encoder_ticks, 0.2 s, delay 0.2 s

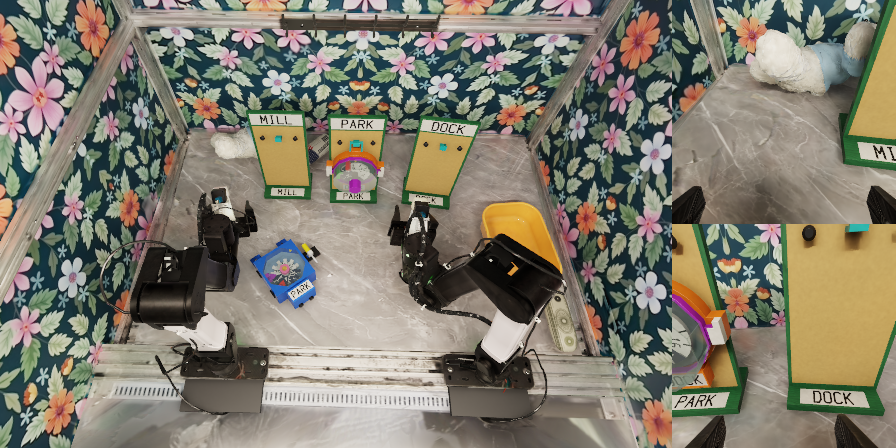R joints 43 100 25 67 44 9, 360 -132 140, 99 -2 -12, -3 -100 -5, 66. L joints 1 88 16 57 -8 0, 375 338 117, 95 16 -27, 16 -99 -4, 92. Camera -187 37 990, 51 2 -86, 3 -100 0
2537,3191,2330,2811,2545,2151,66,2062,3048,2229,2695,1961,2042,92

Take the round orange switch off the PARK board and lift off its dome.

2636,3283,2473,2750,2651,2142,57,2062,3048,2229,2695,1961,2042,92
